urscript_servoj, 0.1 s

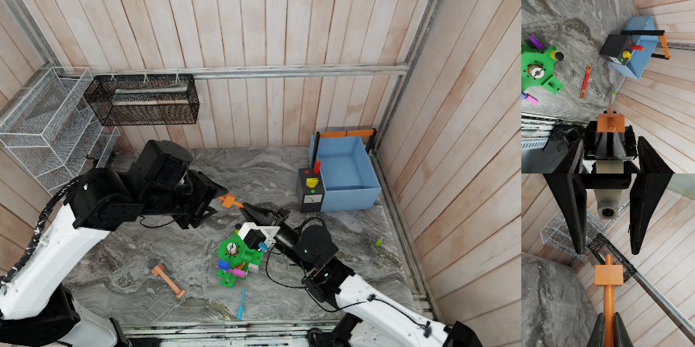R joints 43 54 30 34 -9 -44, 242 -53 336, 62 76 17, 48 -54 69, 10. L joints -52 92 122 -76 -1 -93, 233 7 388, 43 -53 -73, 48 -54 69, 49. Camera -115 -96 903, 63 1 -78, -2 -100 -3
servoj([0.7445, 0.9340, 0.5309, 0.5866, -0.1493, -0.7599]) # right
rq_move(229) # right
servoj([-0.9075, 1.6024, 2.1234, -1.3276, -0.0196, -1.6295]) # left
rq_move(121) # left

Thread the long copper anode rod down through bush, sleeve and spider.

servoj([0.7445, 0.9320, 0.5309, 0.5837, -0.1500, -0.7599]) # right
rq_move(255) # right
servoj([-0.9083, 1.6035, 2.0999, -1.3022, -0.0214, -1.6302]) # left
rq_move(118) # left
